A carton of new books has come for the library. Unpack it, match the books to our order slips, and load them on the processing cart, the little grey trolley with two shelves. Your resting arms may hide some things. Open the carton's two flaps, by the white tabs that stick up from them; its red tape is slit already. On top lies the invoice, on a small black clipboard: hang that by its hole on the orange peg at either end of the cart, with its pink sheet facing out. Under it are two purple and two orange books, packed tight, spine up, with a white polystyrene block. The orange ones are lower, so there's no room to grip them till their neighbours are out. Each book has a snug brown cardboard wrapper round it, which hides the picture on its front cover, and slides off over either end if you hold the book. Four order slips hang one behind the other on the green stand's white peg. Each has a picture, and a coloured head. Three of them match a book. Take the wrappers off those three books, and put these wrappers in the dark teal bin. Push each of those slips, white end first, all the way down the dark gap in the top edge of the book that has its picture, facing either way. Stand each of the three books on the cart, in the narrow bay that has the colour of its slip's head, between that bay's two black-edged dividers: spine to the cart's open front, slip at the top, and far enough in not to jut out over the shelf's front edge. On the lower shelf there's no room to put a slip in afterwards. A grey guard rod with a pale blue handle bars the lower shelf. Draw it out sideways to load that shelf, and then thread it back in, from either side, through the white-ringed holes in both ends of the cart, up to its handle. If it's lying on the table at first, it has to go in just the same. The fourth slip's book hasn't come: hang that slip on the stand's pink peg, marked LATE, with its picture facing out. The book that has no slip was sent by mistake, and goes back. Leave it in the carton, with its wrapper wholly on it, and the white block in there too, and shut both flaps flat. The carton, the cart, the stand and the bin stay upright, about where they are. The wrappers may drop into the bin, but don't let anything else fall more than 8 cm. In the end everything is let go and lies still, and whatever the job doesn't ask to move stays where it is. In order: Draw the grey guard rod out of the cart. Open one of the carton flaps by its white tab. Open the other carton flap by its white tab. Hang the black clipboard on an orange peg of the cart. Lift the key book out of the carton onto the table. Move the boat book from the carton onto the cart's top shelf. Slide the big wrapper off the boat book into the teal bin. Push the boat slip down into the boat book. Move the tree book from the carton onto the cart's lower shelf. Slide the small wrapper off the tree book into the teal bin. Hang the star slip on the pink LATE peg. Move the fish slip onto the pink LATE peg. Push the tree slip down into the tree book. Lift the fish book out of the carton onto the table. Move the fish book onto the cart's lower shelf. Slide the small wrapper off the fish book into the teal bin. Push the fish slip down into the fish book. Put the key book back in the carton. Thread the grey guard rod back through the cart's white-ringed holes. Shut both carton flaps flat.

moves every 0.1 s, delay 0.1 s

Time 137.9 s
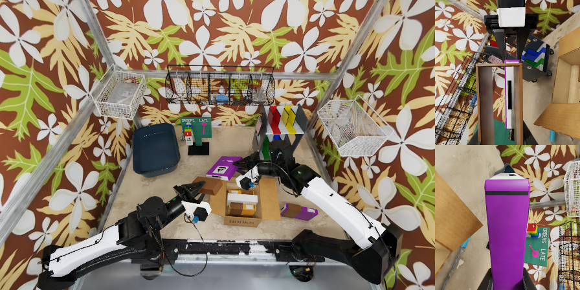C550 R516649346416544533472414543022 L487642323573504568531587461026

L470510509500500506500
L469508510500501506500
L472507510501501505500
L478508509501503505500
L482510509501504505500
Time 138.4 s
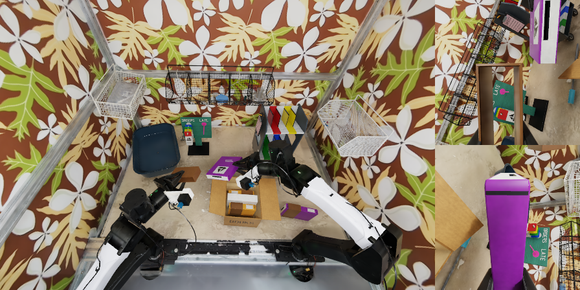C550 R516649346416544533472414543022 L468643333559507580532589469026

L489510506500505504500
L489514510498504504500
L487516515498502504500
L478518522498498505500
L482516519499498504500
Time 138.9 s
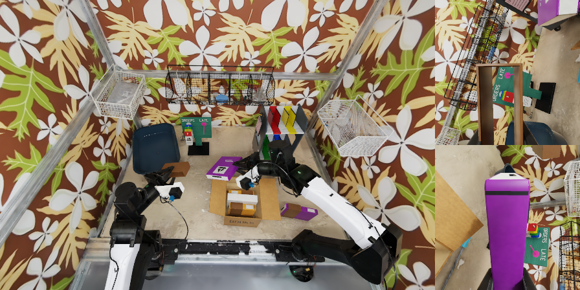C550 R516649346416544533472414543022 L457645340553510584529591471026

L482519519498498504500
L481521521498497504500
L474523525497494504500
L478523522497495503500
L478522521497495503500
